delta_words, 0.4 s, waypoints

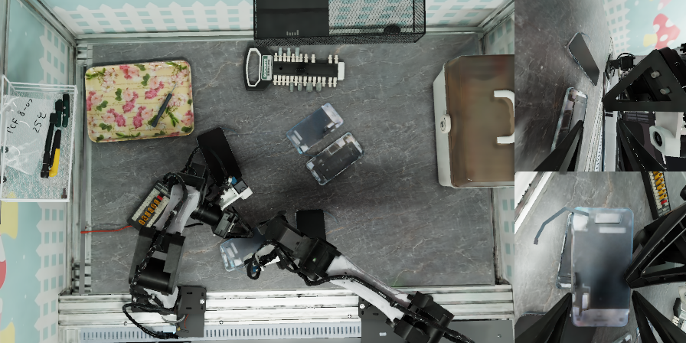R 30 1366 -45, -48 87 12, -44 -35 83, 77. L -24 1368 -24, 86 32 -41, 19 -93 -32, 43. Camera 1457, 0 100 9, 100 0 0

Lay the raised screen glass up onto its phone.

R left 1 up 1 away 2 tipaway 0 close 40 L right 1 up 5 near 4 tipright 1 open 1
